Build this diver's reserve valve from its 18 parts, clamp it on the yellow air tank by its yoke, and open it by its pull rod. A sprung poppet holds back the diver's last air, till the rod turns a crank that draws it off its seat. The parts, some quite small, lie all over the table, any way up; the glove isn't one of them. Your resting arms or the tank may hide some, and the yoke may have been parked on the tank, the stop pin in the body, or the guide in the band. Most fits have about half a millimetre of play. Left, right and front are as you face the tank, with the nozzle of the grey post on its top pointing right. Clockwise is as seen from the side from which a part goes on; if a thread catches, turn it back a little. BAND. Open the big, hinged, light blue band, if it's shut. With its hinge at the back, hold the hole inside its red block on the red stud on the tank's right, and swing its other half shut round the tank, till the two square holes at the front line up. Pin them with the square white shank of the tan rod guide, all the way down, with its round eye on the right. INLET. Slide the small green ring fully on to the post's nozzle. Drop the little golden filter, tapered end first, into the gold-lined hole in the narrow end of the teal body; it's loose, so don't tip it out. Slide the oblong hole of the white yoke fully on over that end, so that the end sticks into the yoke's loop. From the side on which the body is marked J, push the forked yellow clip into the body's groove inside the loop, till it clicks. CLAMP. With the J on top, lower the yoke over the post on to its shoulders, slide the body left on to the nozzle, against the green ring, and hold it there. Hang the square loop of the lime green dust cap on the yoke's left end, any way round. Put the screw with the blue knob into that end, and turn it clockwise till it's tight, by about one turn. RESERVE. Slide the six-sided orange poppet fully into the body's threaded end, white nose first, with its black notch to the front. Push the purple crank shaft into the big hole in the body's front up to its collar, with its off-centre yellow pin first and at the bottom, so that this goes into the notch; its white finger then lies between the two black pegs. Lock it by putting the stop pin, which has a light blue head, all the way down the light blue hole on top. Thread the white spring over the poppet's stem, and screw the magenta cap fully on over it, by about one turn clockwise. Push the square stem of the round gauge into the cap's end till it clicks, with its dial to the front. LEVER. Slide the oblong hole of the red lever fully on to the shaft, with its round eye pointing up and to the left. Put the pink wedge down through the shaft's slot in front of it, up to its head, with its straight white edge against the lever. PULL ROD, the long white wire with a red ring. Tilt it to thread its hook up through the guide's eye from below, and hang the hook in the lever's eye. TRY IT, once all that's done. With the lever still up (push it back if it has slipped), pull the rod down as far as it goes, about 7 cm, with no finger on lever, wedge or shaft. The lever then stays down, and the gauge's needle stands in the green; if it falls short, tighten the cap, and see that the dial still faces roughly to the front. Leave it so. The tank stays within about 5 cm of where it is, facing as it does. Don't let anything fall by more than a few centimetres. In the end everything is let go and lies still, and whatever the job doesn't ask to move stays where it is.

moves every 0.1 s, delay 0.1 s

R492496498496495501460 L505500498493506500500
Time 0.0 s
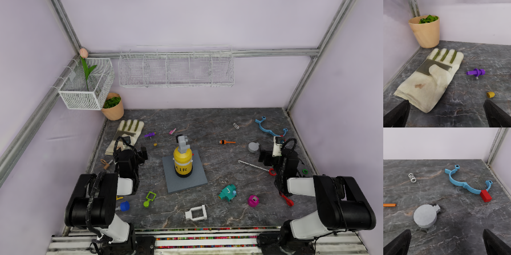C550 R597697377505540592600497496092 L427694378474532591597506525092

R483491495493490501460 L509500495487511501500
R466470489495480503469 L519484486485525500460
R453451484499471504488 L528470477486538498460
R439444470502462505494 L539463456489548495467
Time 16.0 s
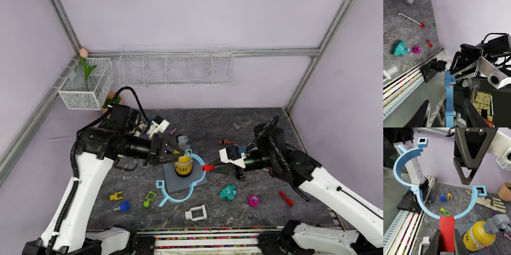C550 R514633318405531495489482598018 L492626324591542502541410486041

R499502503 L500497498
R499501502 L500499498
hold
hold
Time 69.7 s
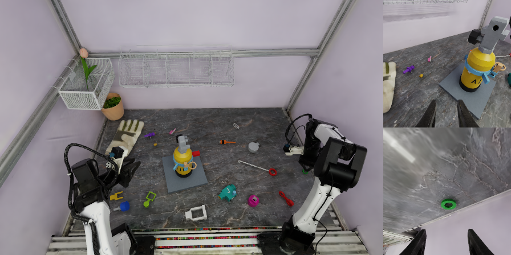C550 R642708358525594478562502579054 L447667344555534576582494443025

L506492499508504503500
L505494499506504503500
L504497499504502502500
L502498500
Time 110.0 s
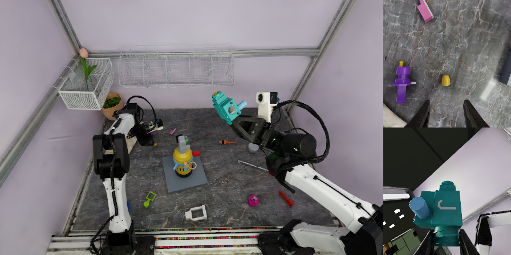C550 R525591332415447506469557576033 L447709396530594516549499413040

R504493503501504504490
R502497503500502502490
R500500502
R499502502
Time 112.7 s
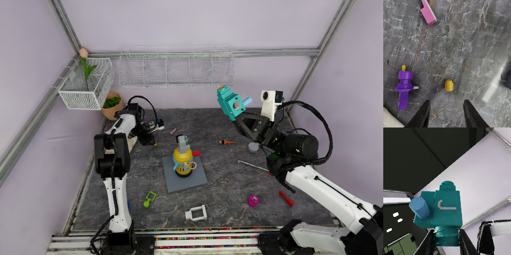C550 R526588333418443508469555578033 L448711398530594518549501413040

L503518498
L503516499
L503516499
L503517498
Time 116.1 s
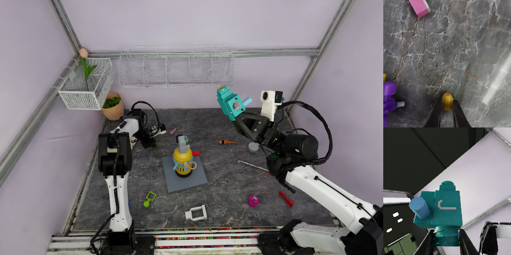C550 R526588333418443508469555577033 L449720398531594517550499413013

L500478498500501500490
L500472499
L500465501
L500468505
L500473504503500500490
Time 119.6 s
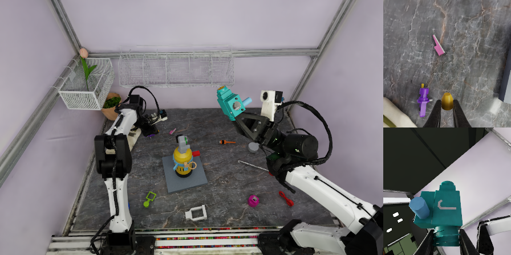C550 R526588333418443508469555577033 L456695406540587529545509411013

L537396533540516490490
L538398527540517490490
L538399523541518491490
L539397515542519492490
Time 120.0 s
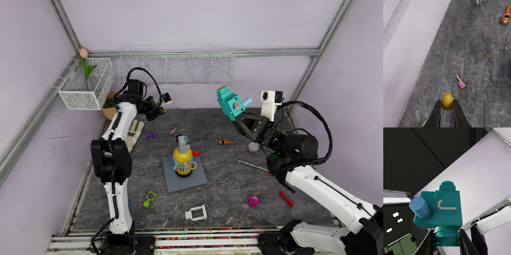C550 R526588333418443508469555577033 L467668416554568550535536414013

L539392510544519492490
L538388501546519493490
L537385495548519493490
L536385487549519494490
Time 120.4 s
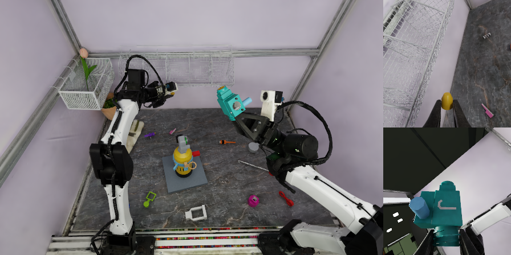C550 R526588333418443508469555577033 L480643419569543559525563426013

L535385481551519495490
L534387471552519495490
L532389463553519496490
L530393453555519496490
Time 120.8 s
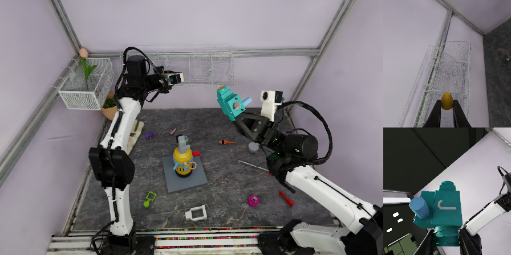C550 R526588333418443508469555577033 L492615416582513556517587454013

L528395446557518496490
L525402436559517496490
L523407429560516496490
L519416419563515496490
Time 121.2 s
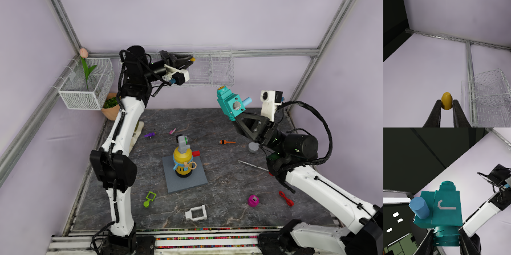C550 R526588333418443508469555577033 L503590403592487536516599496013

L516422413565515495490
L512438410565514495490
L511452409565513494490
L509471413563510494490
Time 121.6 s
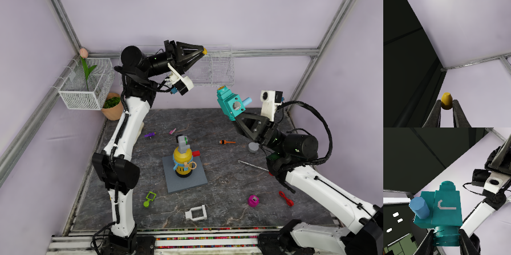C550 R526588333418443508469555577033 L510571379596472504523585547013

L507480415562509492490
L504486427552507492490
L502490438543505491490
L501495454529502492490
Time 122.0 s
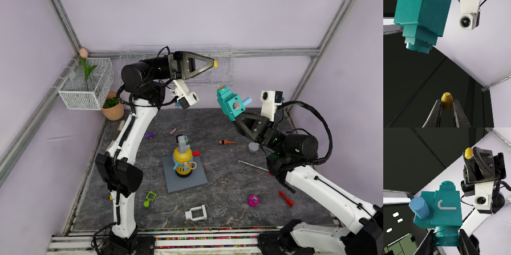C550 R526588333418443508469555577033 L515567355594474476534547582013

L501498464519501492490
L499496478511500493490
L497493489507499494490
L497493498503498495490
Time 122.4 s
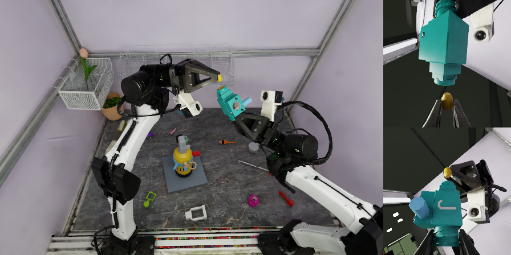C550 R526588333418443508469555577033 L516568344592477467539528588013

L498493500500498496490
L498493501499498496490
L498493502498498496490
L498493501498498496490
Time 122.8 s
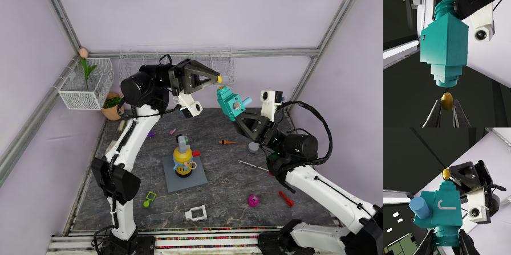C550 R526588333418443508469555577033 L516568344592478466539525589013

L498492501498499496490
L498493501498499497490
L499495502498499498490
L499497501
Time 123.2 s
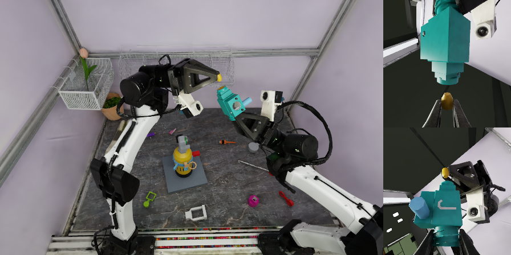C550 R526588333418443508469555577033 L516567344591475468538525589013

L500498500
hold
hold
hold
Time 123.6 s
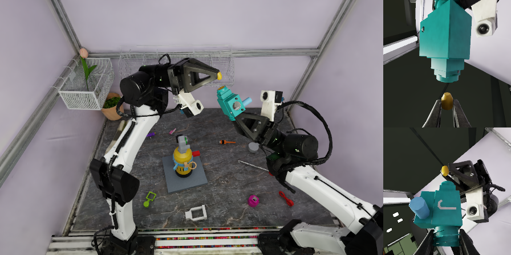C550 R526588333418443508469555577033 L516566344591474468538526589013

hold
L500503499501500499490
L500505498501499498490
L500508497501498497490
L500508496502497496490
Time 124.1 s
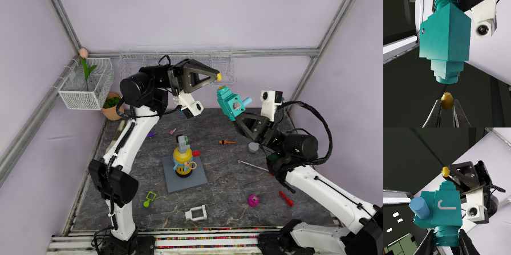C550 R526588333418443508469555577033 L516567344591474469537526589013

L500505496503498496490
L501504496503498495490
L502506498503498495490
L502507499502499496490
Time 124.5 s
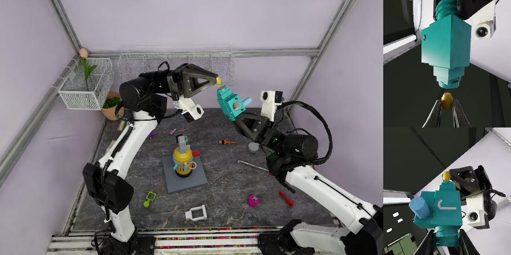C550 R526588333418443508469555577033 L515569343591471472536525590013

L501503498503499497490
L501500498503500498490
L501500498
L501500498
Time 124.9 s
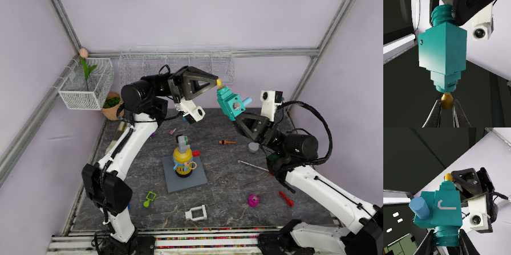C550 R526588333418443508469555577033 L516570343591469473535524590013

L501500497
L501500498
hold
hold
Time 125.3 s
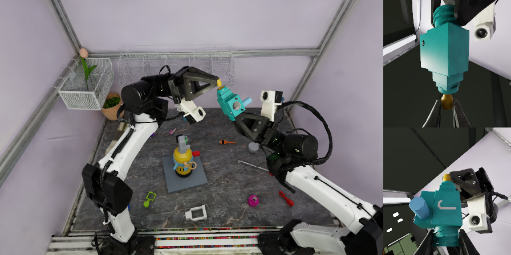C550 R526588333418443508469555577033 L516570342591469472536522591013

hold
L500501502
L500501502
L501501502
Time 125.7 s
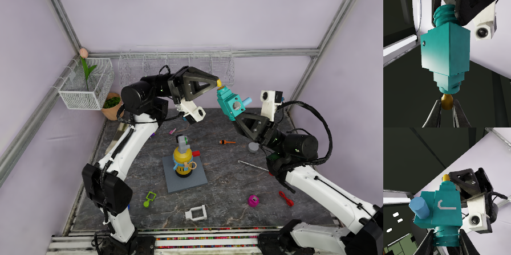C550 R526588333418443508469555577033 L516570342591469471536521591013

L501501502
L501501502
L501501502
L501501502
L501502502
L501502502
L501502502
L501502502
L501502502
L501502502
L501502502
L501502502
L500502502501500501490
L499502503502499502490
L499502503503499503490
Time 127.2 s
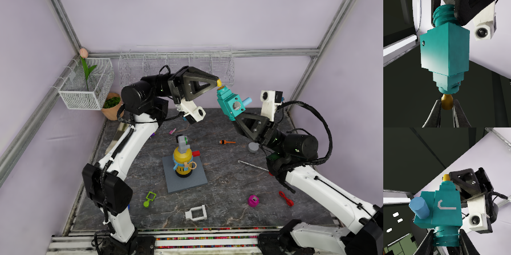C550 R526588333418443508469555577033 L516570342591469471536522591013

L499501500504500504490
L499501498504500504490
L499503499503500504490
L499504499503500504490
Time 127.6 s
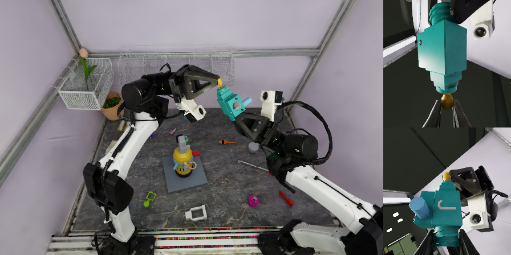C550 R526588333418443508469555577033 L516570343591470471535521591013

L499503498503500503490
L498502498503500503490
L498501498
L498500498
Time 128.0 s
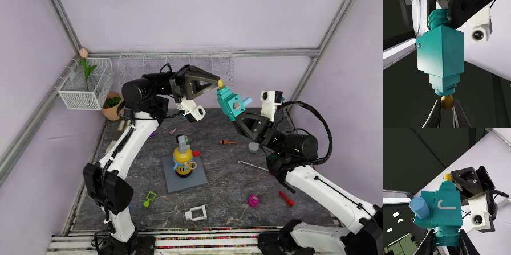C550 R526588333418443508469555577033 L516570343592473471535521591013

hold
hold
L499499499
L499498499
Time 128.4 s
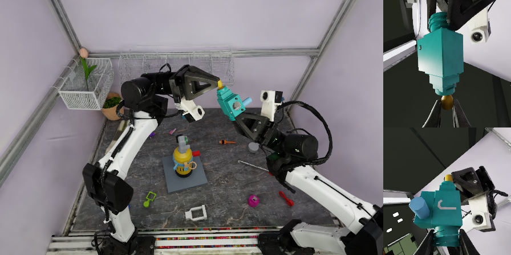C550 R526588333418443508469555577033 L516571343592474471535520592013

L499498499
L499498499
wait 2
L501499497499500497490
L502500495498500496490
L503501495498500496490
L502500494499499496490
L502499491501500496490
L503500490501500497490
